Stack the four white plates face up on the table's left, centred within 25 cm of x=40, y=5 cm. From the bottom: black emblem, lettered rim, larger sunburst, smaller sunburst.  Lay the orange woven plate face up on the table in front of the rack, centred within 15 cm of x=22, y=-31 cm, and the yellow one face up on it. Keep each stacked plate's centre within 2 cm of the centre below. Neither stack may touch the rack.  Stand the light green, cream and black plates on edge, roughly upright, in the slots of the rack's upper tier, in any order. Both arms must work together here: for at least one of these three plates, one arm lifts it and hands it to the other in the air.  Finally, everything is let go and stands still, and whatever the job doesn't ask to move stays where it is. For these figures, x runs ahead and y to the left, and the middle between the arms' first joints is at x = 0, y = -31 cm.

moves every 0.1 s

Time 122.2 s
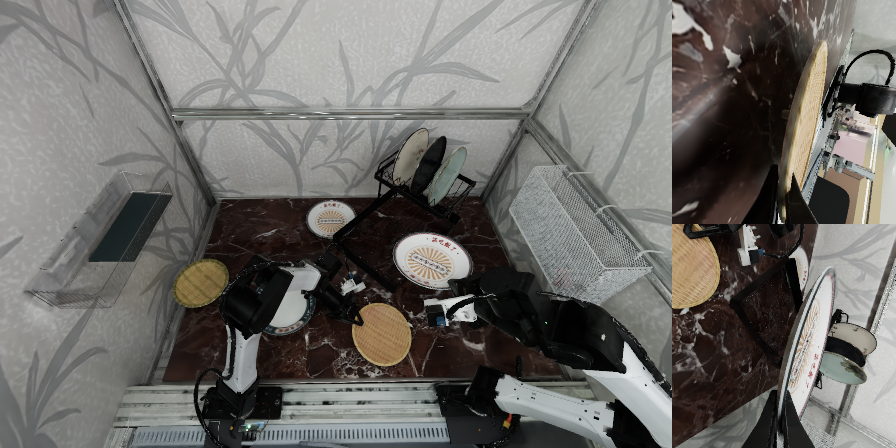C550 R565645330474562574477421557005 L521718331574551457545414476009

L500500501500500500531
L499501501500500501521
L499502501
L499502502
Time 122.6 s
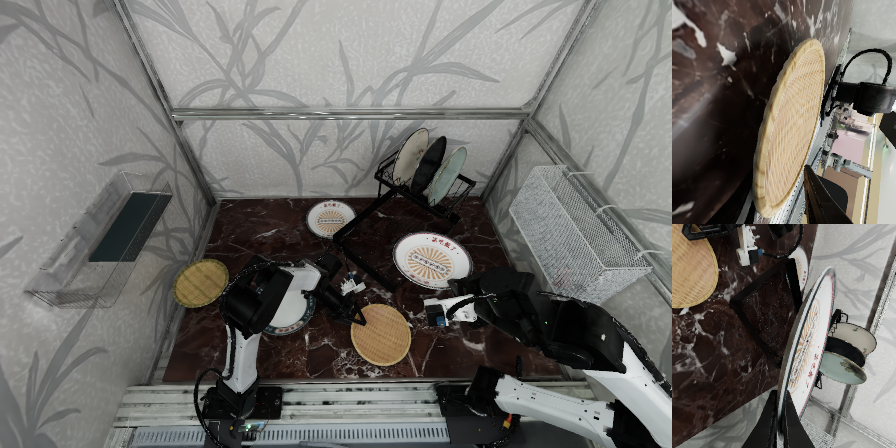C550 R565645330473562574477421557005 L521717331575550456544413477034

L499501502
L496501504
L493500506
L486498511
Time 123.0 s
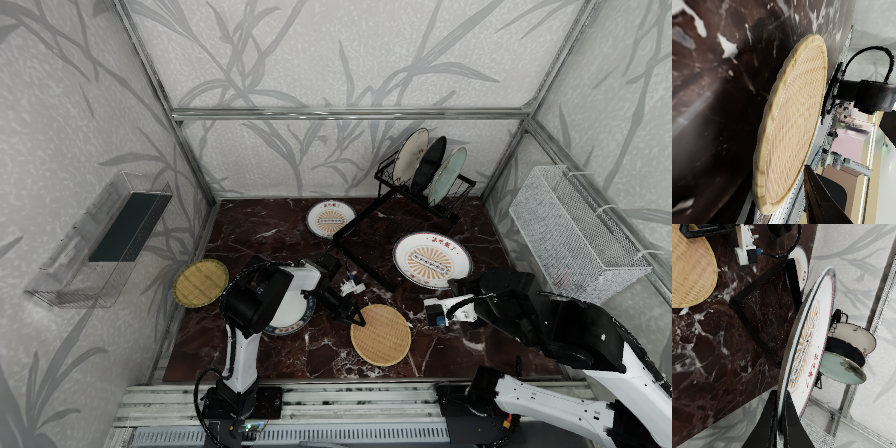C550 R565645330473562574478421557005 L521718330574550455545414477034

L479496516
L476482517502499501500
L477469514501499502500
L479469517501494504500
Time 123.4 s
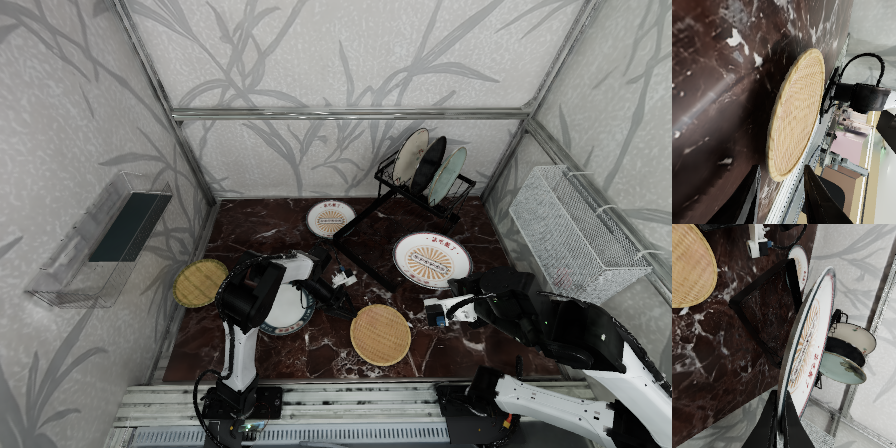C550 R565645330473562574478421557005 L514714336575550457546414479034

L479471523502489505500
L478479532503482506500
L479487540502476507500
L480493545501473507500
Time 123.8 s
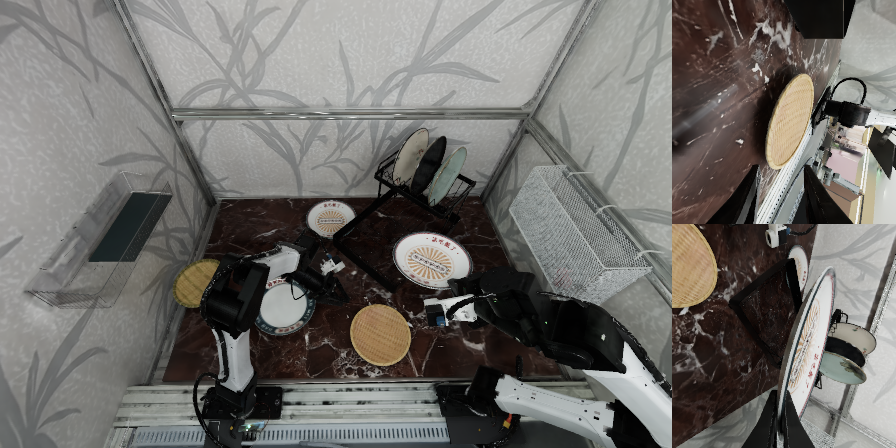C550 R565645330473562574478421557005 L509708344579552468550415484034

L481495547501471507500
L481495550502470506505
L481492552503469506505
L481490554504469505505
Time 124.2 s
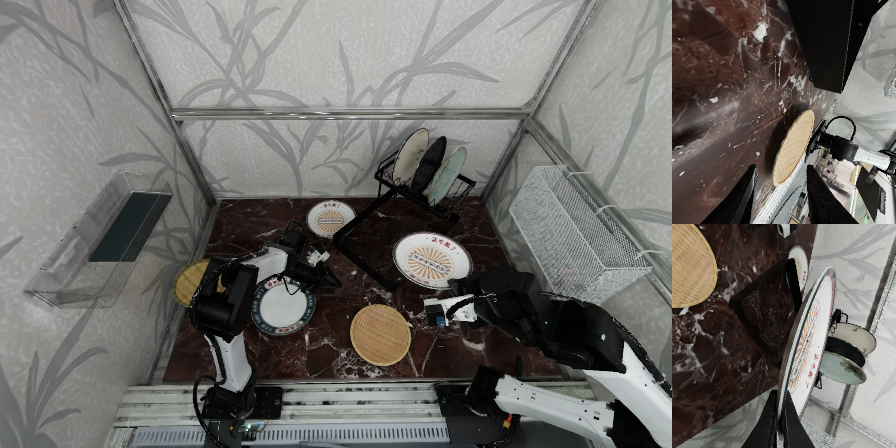C550 R565645330473562574478421557005 L503708355582555488556417501038

L481489556505469505500
L480488557505468505500
L479488557505467504500
L478486558505467504500
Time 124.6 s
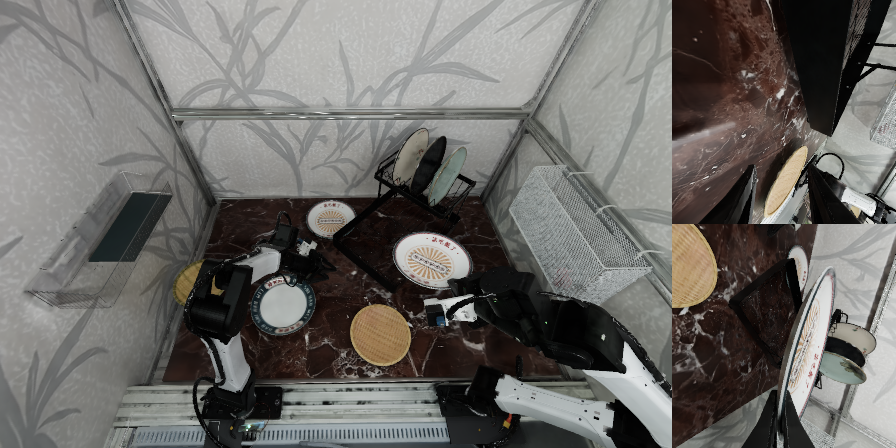C550 R565645330473562574478421557005 L498708370580559512557420519040

L477484559506466504500
L476482560506466504500
L476480561507465504500
L475478564508465504505
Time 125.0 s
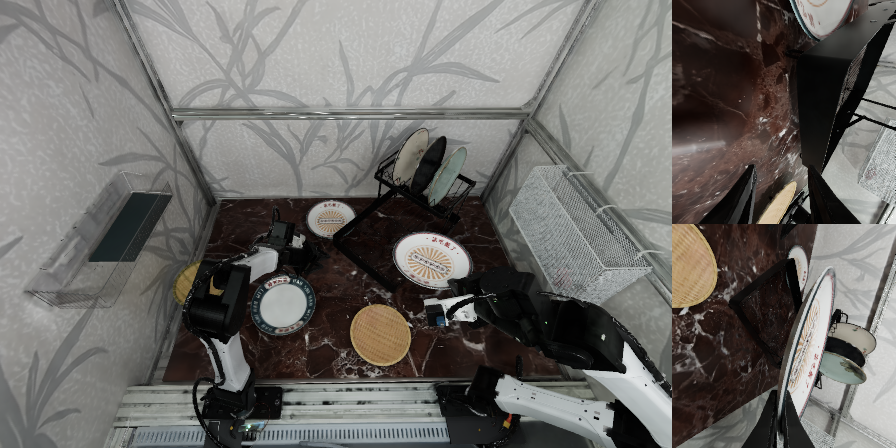C550 R565645330473562574478421557005 L493708381572563529554423534040

L474477566509465504505
L472478567509464503500
L471482565507464503500
L471485562507465503500
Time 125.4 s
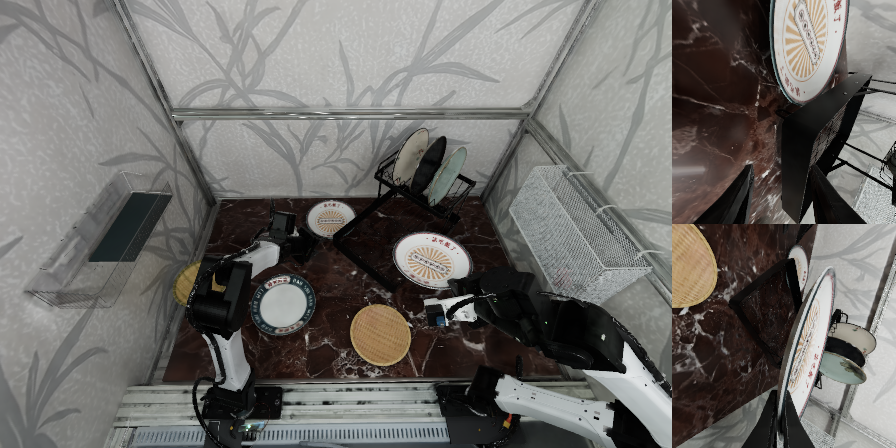C550 R565645330473562574478421557005 L488705397556566550545425548045

L472484558507467503500
L477484548508473502500
L485490538508480501500
L492495531508486500500
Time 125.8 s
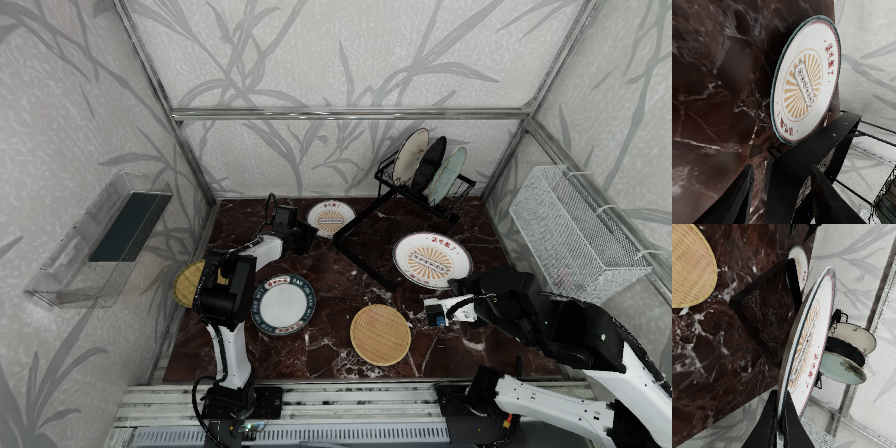C550 R565645330473562574478421557005 L483707406544567560538426556045

L496497528508490499500
L497494527509492499500
L498489526510493499500
L499485525511493499500
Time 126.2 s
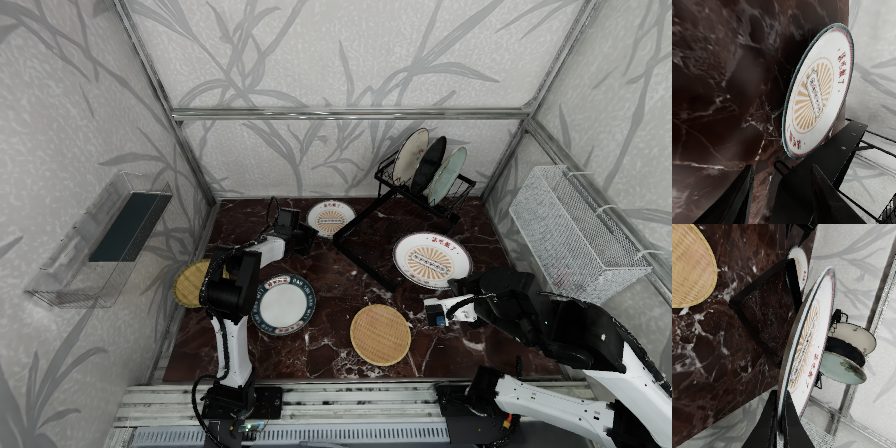C550 R565645330473562574478421557005 L483712408542568560536427558045

L500485525511494499500
L500486524510494499500
L500488524509494499500
L499486522509494499500
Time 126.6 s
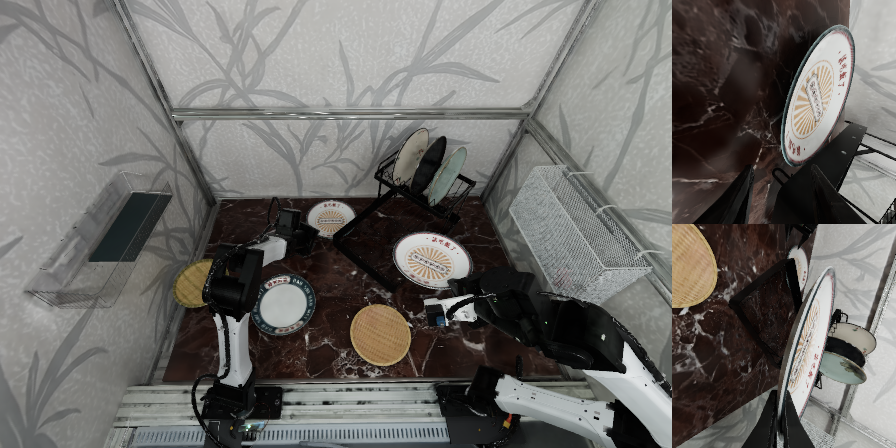C550 R565645330473562574478421557005 L484713410542567561535426557045

L499483520509494499500
L498481518509494499500
L498481518510494500500
L498481518509495500500
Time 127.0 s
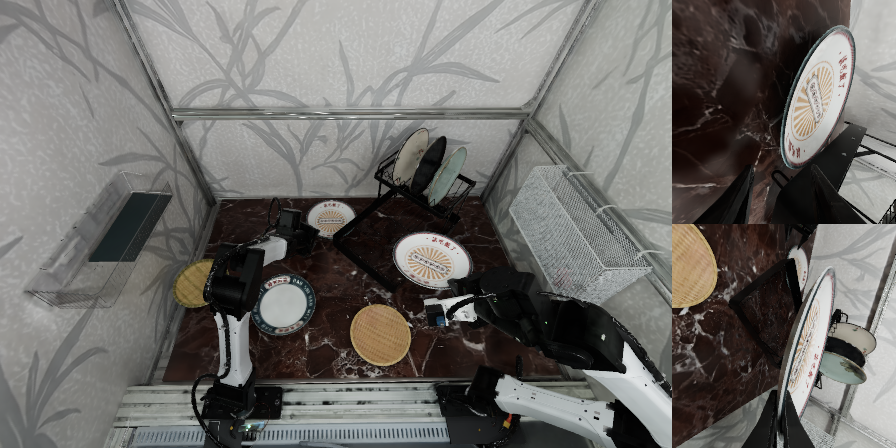C550 R565645330473562574478421557005 L484714411542567561535426557045

L498481517509495500500
L498483515508495500500
L498487511506496500500
L499492507504498500500
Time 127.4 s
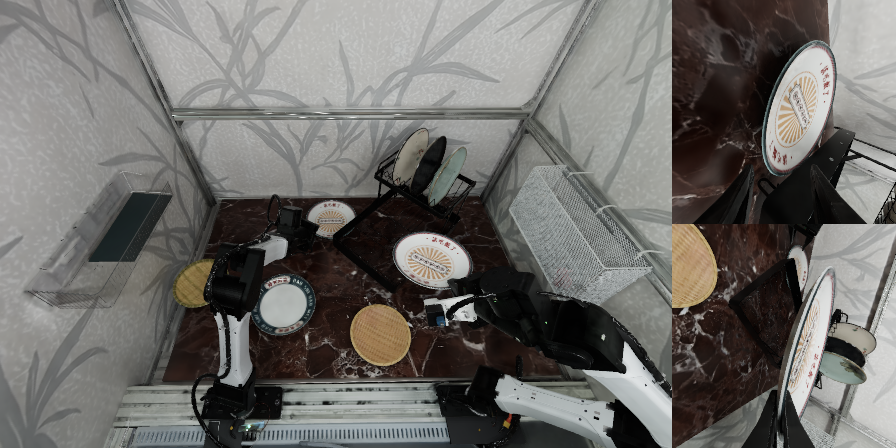C550 R565645330473562574478421557005 L483711415539563567533422554045

L499495504
L500497501
hold
hold
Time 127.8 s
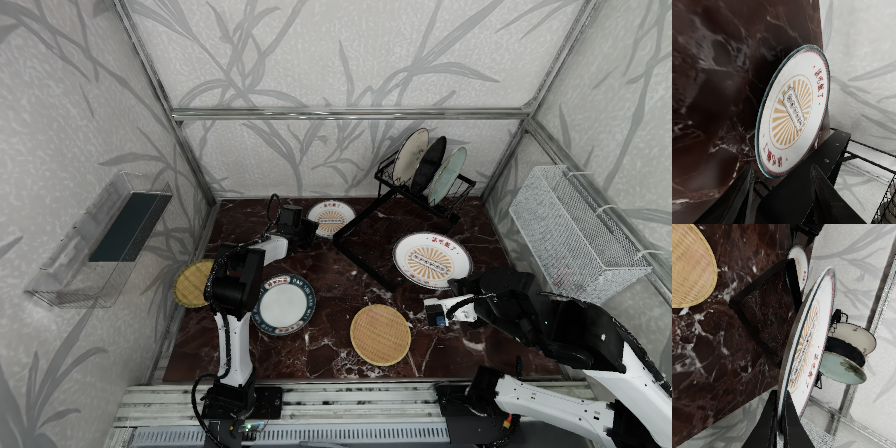C550 R565645330473562574478421557005 L483710416539562568532421553045

hold
L501503500
L502506501
L504513504
L506520507
L508526509499501499500
L509527510
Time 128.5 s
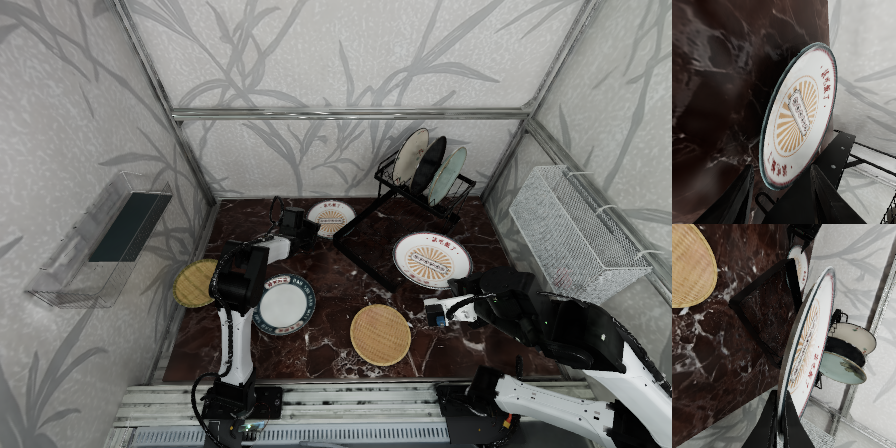C550 R565645330473562574478421557005 L484713417539562568532421553045

L510520512
L511511514
L511505516
L510504516
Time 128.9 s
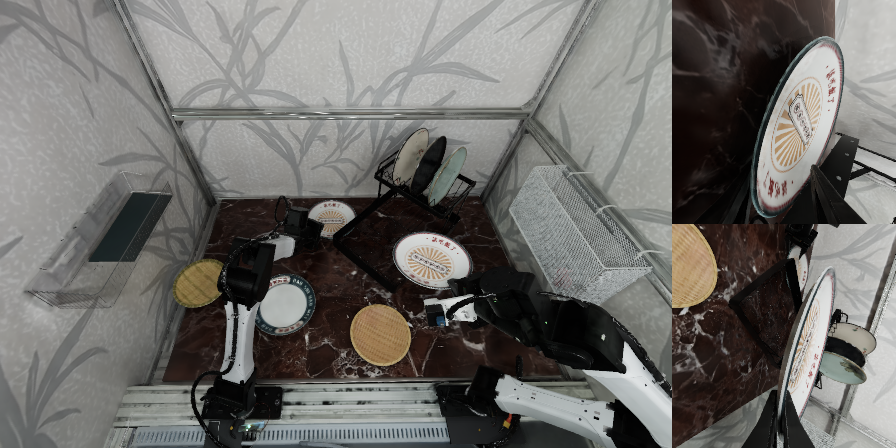C550 R565645330473562574478421557005 L488718422540561568532421552045

L506506510
L503509503
L501508498497499500460
L501507498497500500460
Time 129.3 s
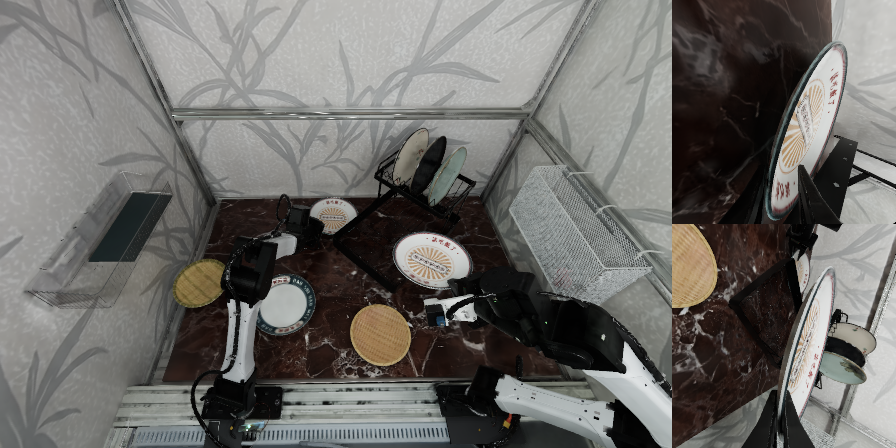C550 R565645330473562574478421557005 L488718424540561569532421552015

L502506498498500500476
L503503499
L503502499
L503502499
L500497502
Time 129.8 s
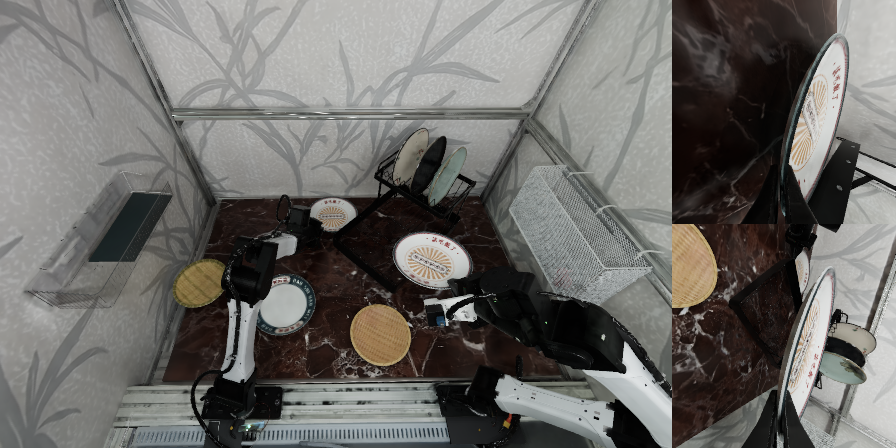C550 R565645330473562574478421557005 L488719424539561568531421553005

L496492504
L489480507
L482469510
L480452511
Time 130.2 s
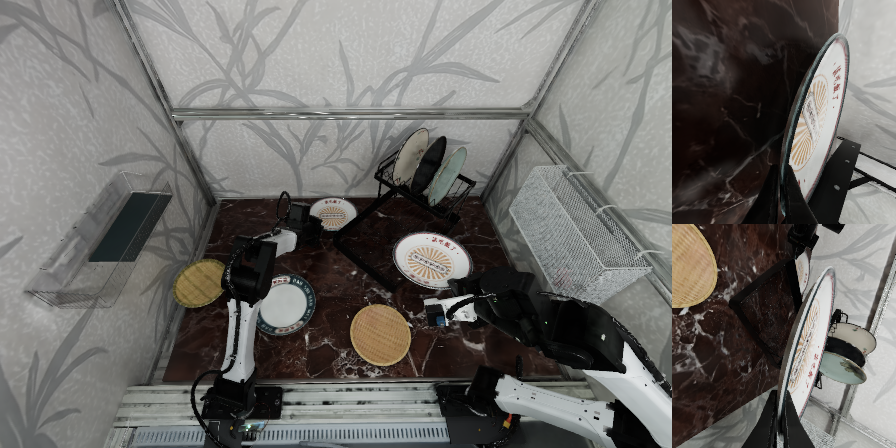C550 R565645330473562574478421557005 L488717425540564565532424556005

L476436513502501501497
L482440511504501501496
L490448506506502501497
L497460500507503500497
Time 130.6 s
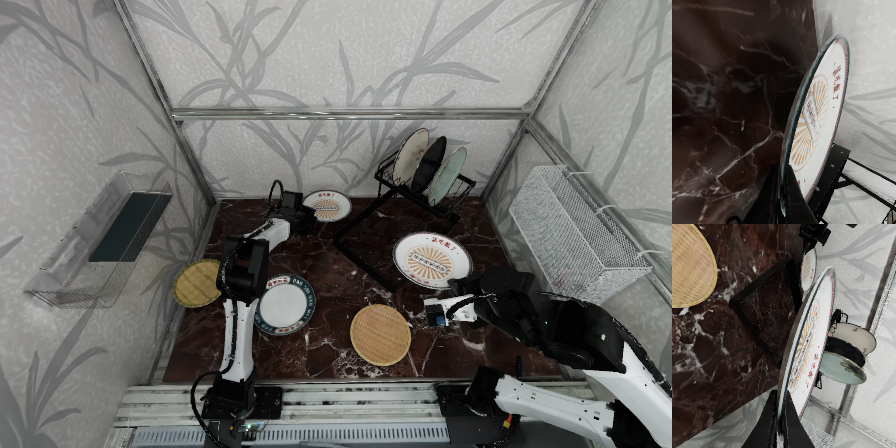C550 R565645330473562574478421557005 L483710428538567564532425559005

L498467499506503500497
L499467501507502500496
L499466503508502499496
L499466504508502499496
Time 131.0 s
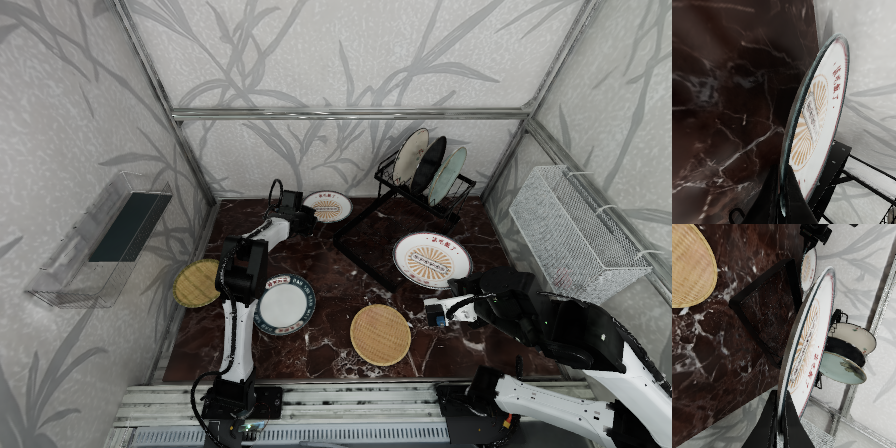C550 R565645330473562574478421557005 L483708427539567564533425558005

L499472504507501499497
L498483504505500499497
L497496503
L497504503
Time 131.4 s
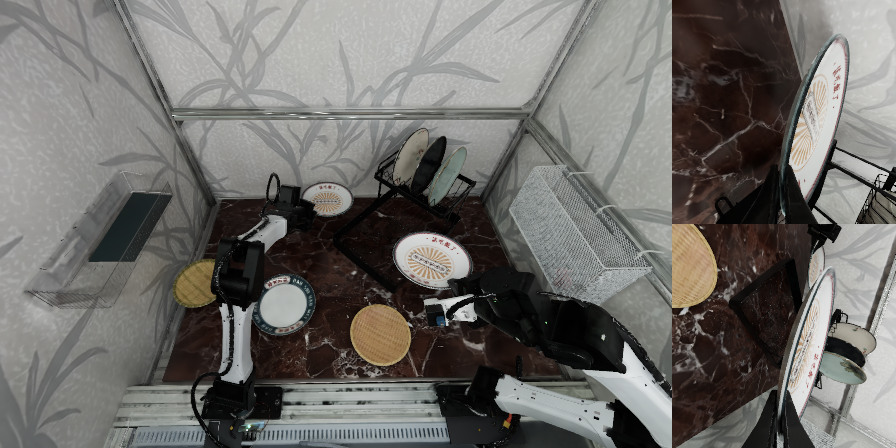C550 R565645330473562574478421557005 L483701428540563567533422554005

L498505502
L500505501
L501506500
L501506500
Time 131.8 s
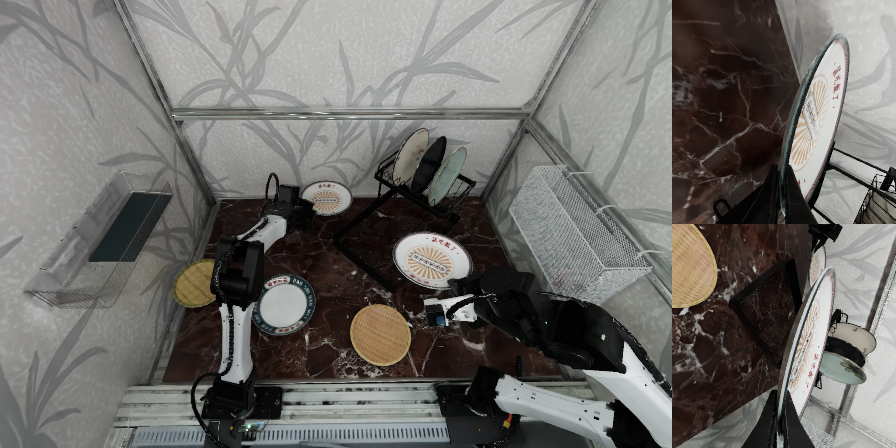C550 R565645330473562574478421557005 L482700429540562568532421553005

L500507499
L500508499
L500508499
L500507499
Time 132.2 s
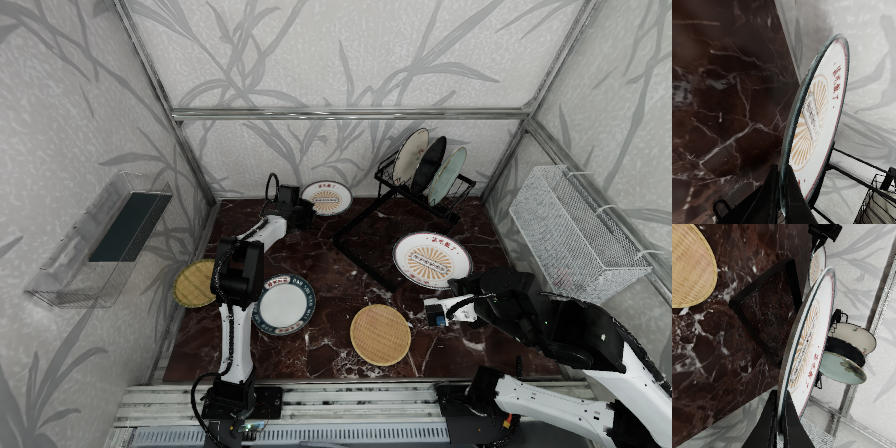C550 R565645330473562574478421557005 L482700429540562568532421553005

L500506499
L500506499
L500506499
L500505500
L500505500
L501504500
L500502500
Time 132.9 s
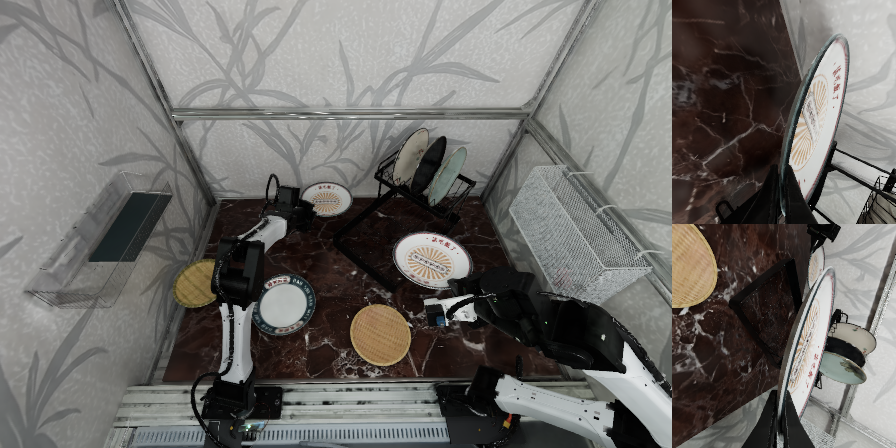C550 R565645330473562574478421557005 L482702428540562567532422553005

hold
hold
hold
L497500491500501500497
L493500483499503499497
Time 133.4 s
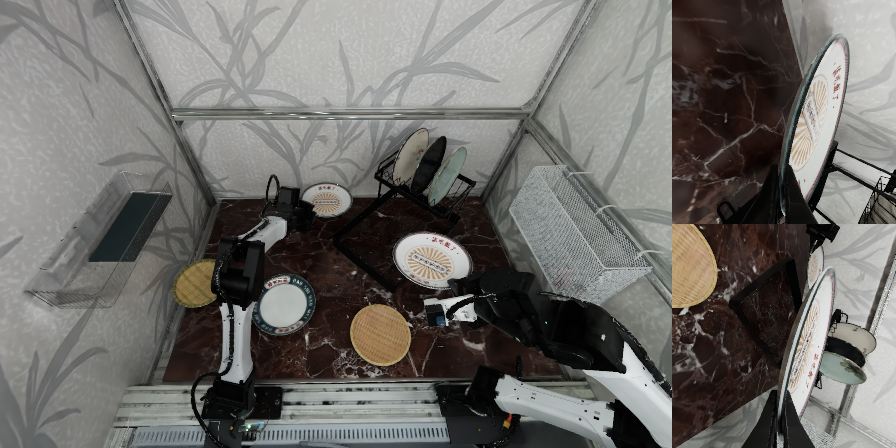C550 R565645330473562574478421557005 L482704427540563566532423554005

L487499470499505498497
L482486463500506496497
L481469462505507495497
L488459478509507495497
